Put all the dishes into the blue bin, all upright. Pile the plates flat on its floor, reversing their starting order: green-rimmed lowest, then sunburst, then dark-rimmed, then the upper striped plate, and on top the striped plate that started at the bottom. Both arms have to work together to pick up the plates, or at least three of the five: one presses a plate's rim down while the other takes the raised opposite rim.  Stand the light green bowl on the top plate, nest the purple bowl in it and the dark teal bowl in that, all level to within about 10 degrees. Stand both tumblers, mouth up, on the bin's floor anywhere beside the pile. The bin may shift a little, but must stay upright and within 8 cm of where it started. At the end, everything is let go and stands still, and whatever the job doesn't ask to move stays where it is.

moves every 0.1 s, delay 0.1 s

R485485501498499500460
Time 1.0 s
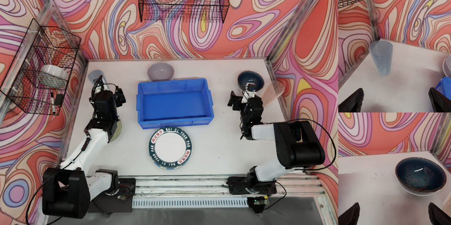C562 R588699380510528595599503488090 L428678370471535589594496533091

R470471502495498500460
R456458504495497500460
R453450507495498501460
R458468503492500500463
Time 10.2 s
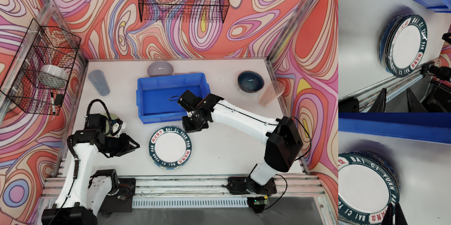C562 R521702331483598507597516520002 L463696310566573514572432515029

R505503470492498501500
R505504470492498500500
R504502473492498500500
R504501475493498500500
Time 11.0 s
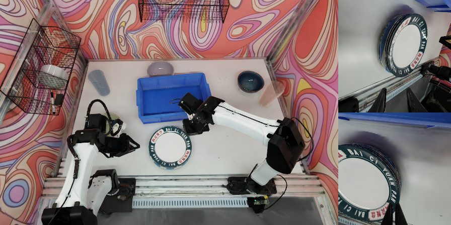C562 R521703328481598504596517520002 L464696310567573514572432516029

R504499481495499499500
R504500486496499499500
R505502492497500499500
R504502496
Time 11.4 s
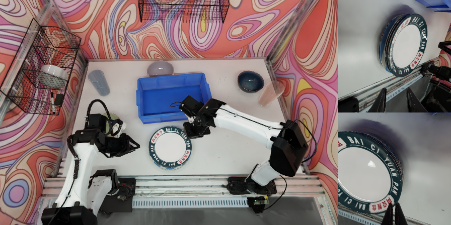C562 R522703323481598500596519521002 L464696310567573514572432516029

hold
hold
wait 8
R501507501
R502513501
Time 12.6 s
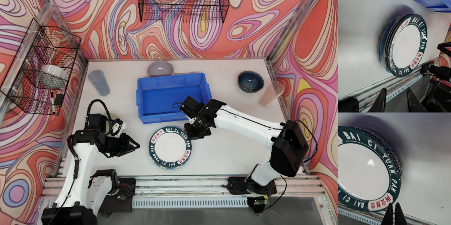C562 R522703322481598499596518521002 L463696310567573514572432515029

R502517501
R499513503
R497510505
R496509505
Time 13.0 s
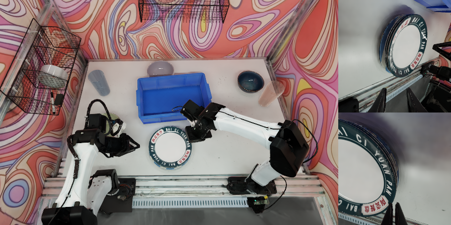C562 R524707321483598498596517521002 L463696310567573514572432515029

R497511505
R498511504
R498512504
R498511504
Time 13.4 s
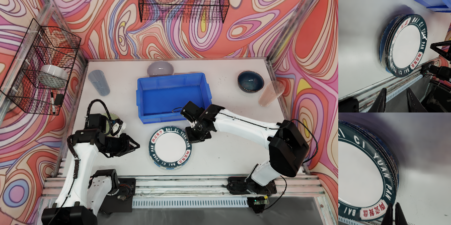C562 R524710321482598499596518521002 L463696310567573514572432515029

R498509504
R498507504
R498506504
R499506503
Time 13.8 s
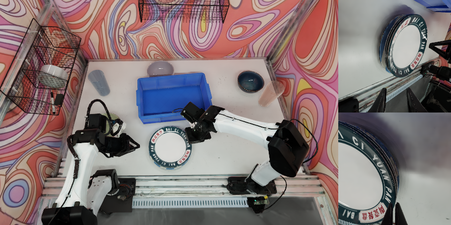C562 R523711321481598500596519521002 L463696310567573514572432515029

R499506503
R500506503
R500506503
R500505502
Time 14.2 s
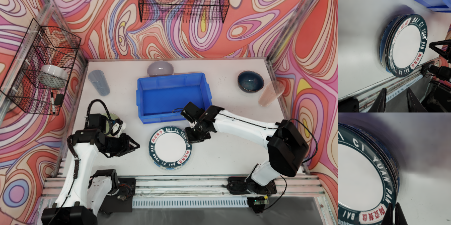C562 R523711322481598500596519521002 L463696310566573514572432515029

R500502501
R499500500
hold
hold
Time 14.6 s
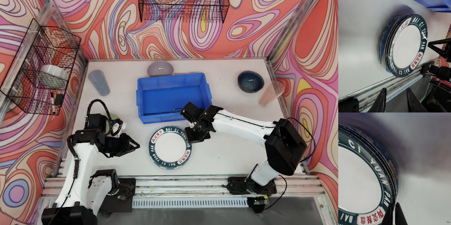C562 R523712322481598499596518521002 L463696310566573514572432515029

R500503500
R500507500
R500507500
R500508499
R499507499
R498507499
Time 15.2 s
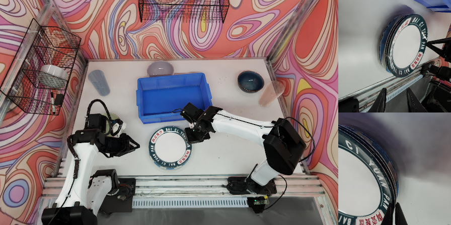C562 R523714322481598499596519521002 L463696310566573514572432515029

R497509498
R495510498
R495511497
R497510497
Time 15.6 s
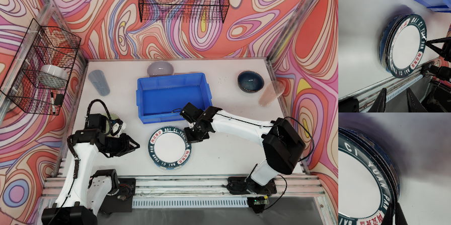C562 R522714323480598500596519521002 L463696310566573514572432515029

R498509496
R498508496
R499508496
R499508496
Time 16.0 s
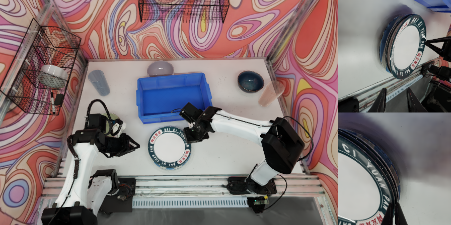C562 R522715323480598500596519521002 L463696310566573514572432515029

R499508496
R499508496
R501507496
R503505496498500498500
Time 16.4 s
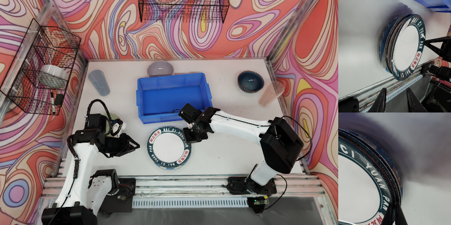C562 R521715323479598501596520521002 L463696310566573514572432515029

R503505496498500498500
R503505496
R503505496
R503505496
R503505496498500498500
R503505496
R503505496
R503505496
R503505496
R503505496 L504511500501500498500
R503505496 L508523499501500497500
R503505496 L513528500501500496500
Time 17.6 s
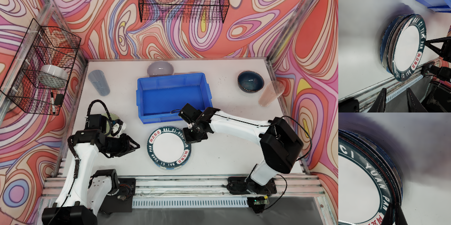C562 R521715323479598501596520520002 L464699309566574513572432517028

R503505496 L517524505503500496500
R503505496 L520516512505500496500
R503505496 L520510515506499497500
R505504496498500497500 L515504515506498497500
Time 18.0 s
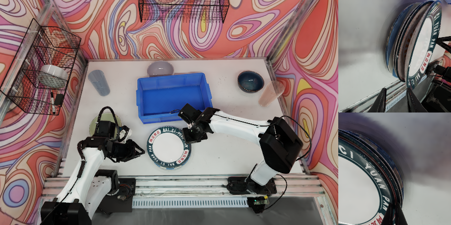C562 R520716323479598501596520521002 L468709307568573510571431517028

R505503496498500497500 L512503515505497498500
R506503497499500497500 L510503514504497499500
R506503497499500497500 L512505512504498499500
R505503497 L510504510504499499500
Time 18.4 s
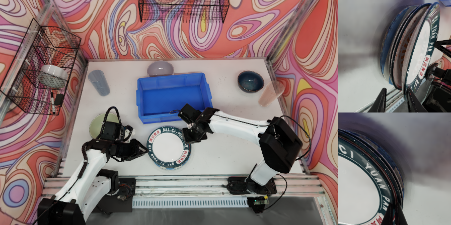C562 R520716323479598501596520521002 L472711309569571512570430516028

R506503497499500497500 L508503510504498499500
R506503497498500497500 L508502510504498499500
R506503497 L508503509503499500500
R506503497 L508502508503499500500
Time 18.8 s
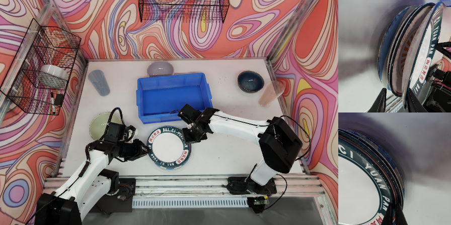C562 R520716323479598501596520521002 L474713310569571513569430517028

R506503497 L505500508503499500500
R506503497 L503498507504499499500
R506503497 L502497507504499499500
R506503497 L502497506503500499500
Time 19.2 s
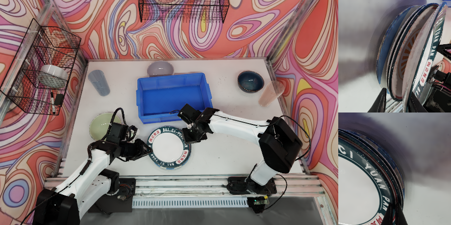C562 R520716323479598501596520521002 L476714310569571513569430517028

R506503497 L502497505
R506503497 L502497505503500500500
R506503497 L502496504503500500500
R506503497 L501497503
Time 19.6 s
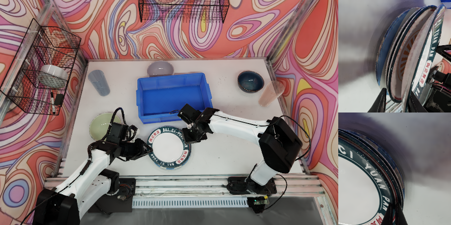C562 R520716323479598501596520521002 L476714311569571514569430517028

R506503497 L501498502
R506503497 L500498502
R506503497 L500498502
R506503497 L500498501
R506503497 L500498501
R506503497
R506503497
R506503497
R506503497
R506503497
R506503497
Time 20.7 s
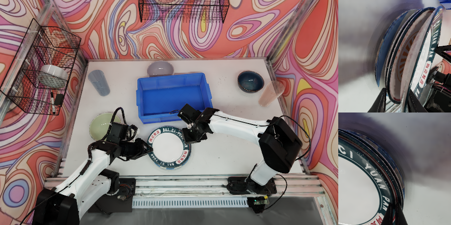C562 R520716323479598501596520521002 L476714312569571514569430516028

R506503497
R506503497
R506503497
R506503497 L500501500500501500471
R506503497 L500500500500501500471
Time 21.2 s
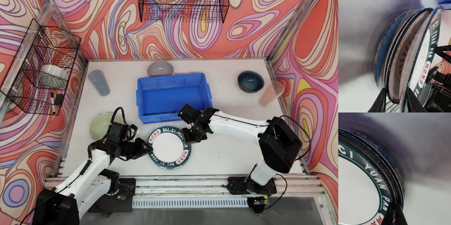C562 R520716323478598500596521521002 L476714312568572515570430517020

R508504496499500496500 L503499500501501498488
R500500500500500500500 L500500500500500500495
R500500500 L500500500500500500495
L500500500500500500496
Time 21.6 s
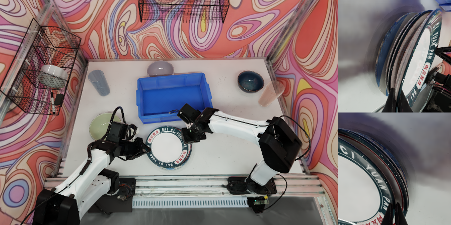C562 R519715323478597500595522521002 L475713312568572515570430517005

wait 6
R509490498 L498486499
R517479496 L496471499
R525476493 L497458499500500498496
R529471493 L501447500502500495496
R526469497503500502500 L504448500502500493496
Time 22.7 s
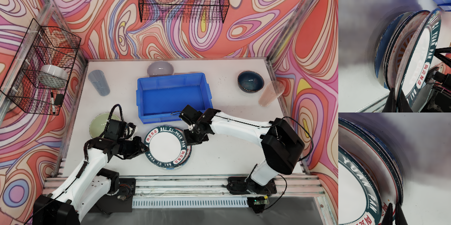C562 R523715320480598498596520520002 L474707312566574515572432518005

R526469497503499502500 L508451504501499491496
R526471496503499503500 L510452509500499490496
R524473497503499503500 L512457511499499490496
R525473496503499503500 L515465522500498490496
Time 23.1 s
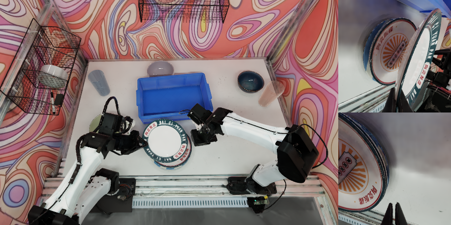C562 R530710318480598498596520520002 L474695314566573518571431517005

R525472495503498503500 L517475530500497490496
R526473494502498503500 L518482538501497490496
R525473494502498503500 L520480546504497490496
R517478496502498503500 L521477551507497490496
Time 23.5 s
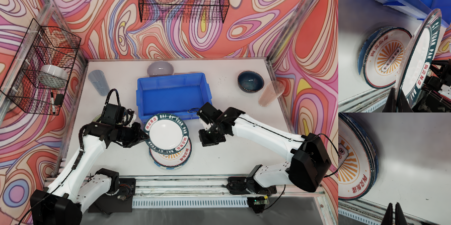C562 R538706316480598499596520519002 L476693321566574516569432525005

R510483496502498503500 L521475553509497490496
R504486498502498503500 L521475553509497490496
R502486499502499504500 L521476553509496490496
R501485501503499504500 L520477553509496491496
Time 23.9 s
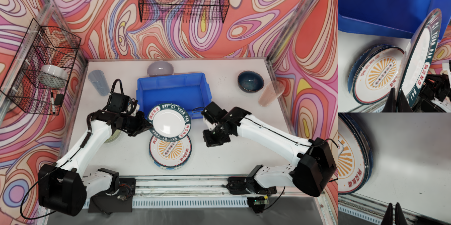C562 R541704315481598498596519520002 L479693334567572518567431527005

R500485501503499504500 L520477553509496492496
R500487502503499504500 L519477554509496492496
R499491502502500503500 L519478555509496493496
R498494503 L518479555509496493496
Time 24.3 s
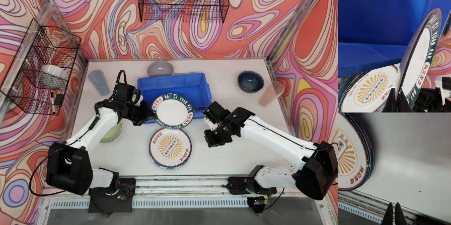C562 R542702314479598500596520521002 L483693347567571521565430530005

R497496503 L517479551509496493496
R497496503 L514479541509497493496
R497497503 L513479536509497493496
R499499502 L512479532509498494496
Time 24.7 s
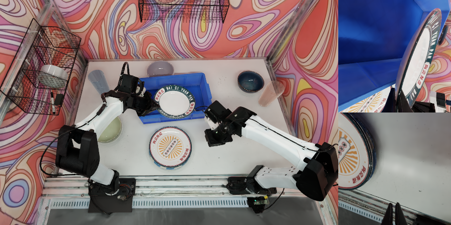C562 R541701315478598500595521521002 L486693358567570524563429532005

L512479532509498494496
L512479530509498494496
L511479527509498494496
L511479525509499494496
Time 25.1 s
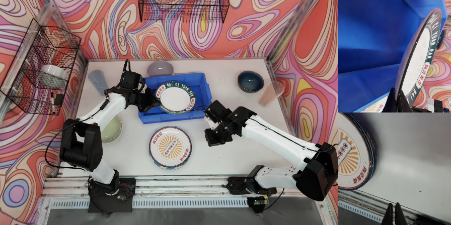C562 R541701315478598500595522521002 L487694363566570525562429533005

L511478525509499494496
L510478525509499494496
L510478524509499494496
L510478522509499494496
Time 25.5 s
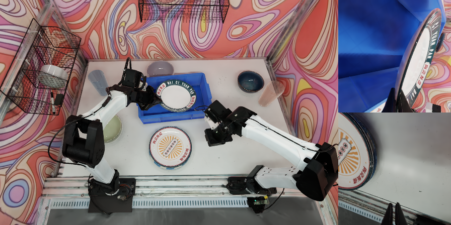C562 R541701315478598500595522521002 L488694366566570526562429534005

L509478520509500494496
L509478518509500494496
L509477516509500494496
L508477515509500494496
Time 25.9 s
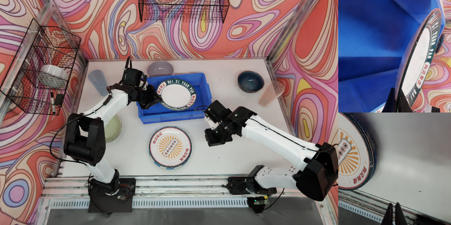C562 R541701315478598500595522521002 L488695368566570527562429534005

L508477515509500494496
L508477515509500494496
L508478514508500494496
L507482510507501495496
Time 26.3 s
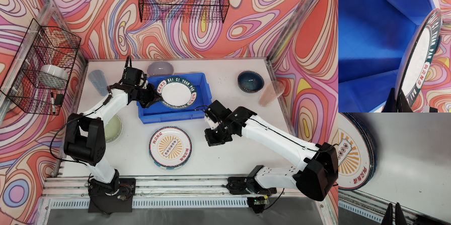C562 R541701315478597501595522521002 L489693370567569529560427533005

L505488505505501496496
L504493501502502497496
L503496498
L502498497
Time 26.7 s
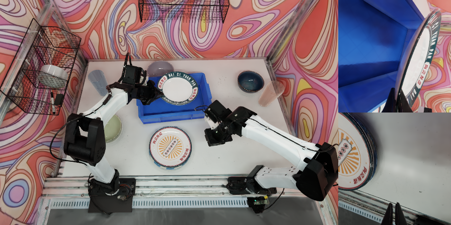C562 R541701315478597501595522521002 L490690372569565532558424529005

L501498498
hold
hold
hold
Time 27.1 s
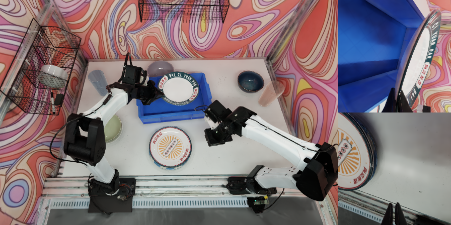C562 R541701315478597501595522521002 L491689372570564531558423529005

R489505504499500499500 L502505501
R478509508 L505512502499500501496
R468513512499500498500 L508518503
R463513514 L509524504497499502496
R463512515501500498500 L508532505496498503496
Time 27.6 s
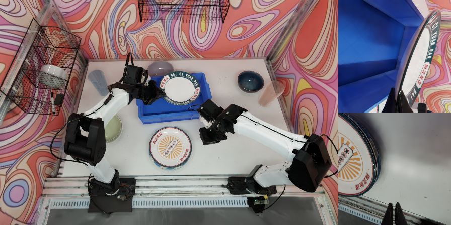C562 R536704318480598498596520521002 L493689372571563531557423527005

R464512516 L507538504496498503496
R472516512 L505542504496497504496
R480520508 L504546503497497505496
R490521504 L501552502497496505496
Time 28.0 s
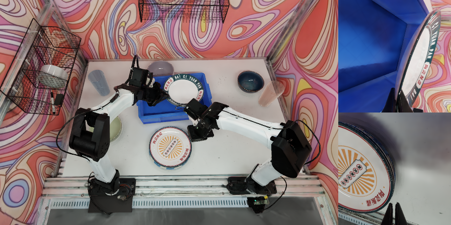C562 R525709322480598497596520521002 L497695373572563529557423527005

R495520502 L499553502497496505496
R499517499 L496545502498496505496
R501513496500500497500 L495539503499496505496
R502510495500500497500 L495535502499496504496
